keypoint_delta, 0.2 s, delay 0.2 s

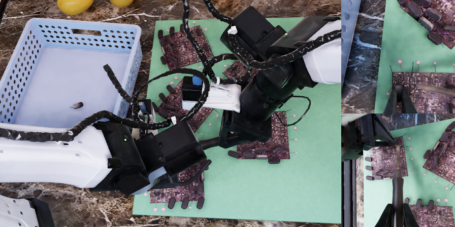R 14 653 313, -49 86 -15, 12 24 96, 15. L -120 714 289, -2 91 41, 100 1 3, 9. Camera 736, -11 87 49, 99 12 0

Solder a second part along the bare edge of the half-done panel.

R500500500501504515498497487 L497504498497499501506499501
